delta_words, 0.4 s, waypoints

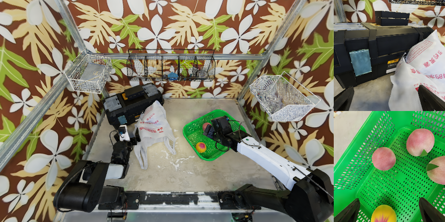R 279 674 373, 6 81 58, 89 22 -40, 85. L -227 671 397, -5 13 99, 100 -5 5, 92. Camera 802, 0 77 63, 100 0 0

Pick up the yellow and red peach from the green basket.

R left 54 down 22 near 44 tipnear 31 cw 9 tipleft 14 close 1
